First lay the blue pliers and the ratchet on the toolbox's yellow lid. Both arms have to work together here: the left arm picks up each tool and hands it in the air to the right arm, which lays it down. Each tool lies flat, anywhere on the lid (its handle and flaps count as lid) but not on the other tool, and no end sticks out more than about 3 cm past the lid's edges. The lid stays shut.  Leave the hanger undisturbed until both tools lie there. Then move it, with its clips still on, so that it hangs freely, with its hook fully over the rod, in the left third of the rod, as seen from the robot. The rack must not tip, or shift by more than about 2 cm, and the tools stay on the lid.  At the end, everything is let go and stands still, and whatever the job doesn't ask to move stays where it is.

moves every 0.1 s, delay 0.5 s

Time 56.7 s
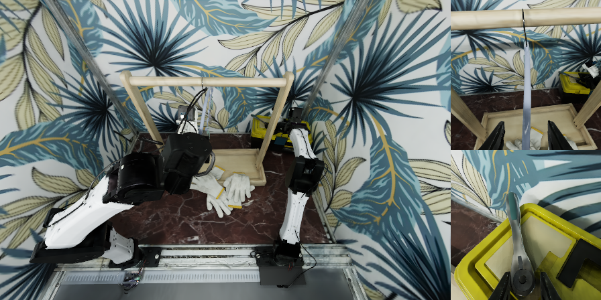C551 R567652421458555572587502549030 L480579331508524597600502492044

R499497501
R499497501
R499497501
R499486500
R499474498
R505461487501503500500
R511459475500506500500
R525470463499518501500
R538476459501528501500
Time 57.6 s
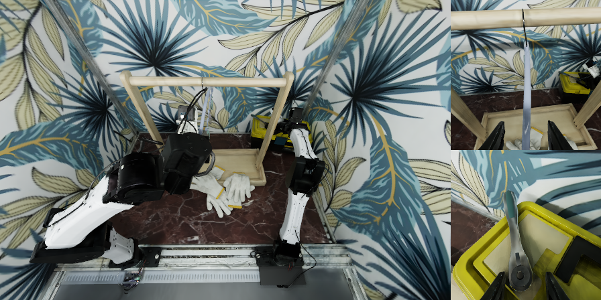C551 R568651420460556573588502547041 L480579331508524597600502492044

R543484457505535501500
R546485462510538500500
R541490468512534501500
R536490474513530501500
R527491489511520500500
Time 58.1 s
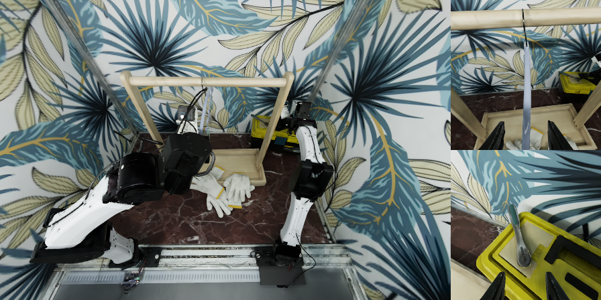C551 R570638415464554576590501543041 L480579331508524597600502492044

R518493499508512500500
R511494506506507499500
R507500505503504499500
R505503504501503499500
R504504503
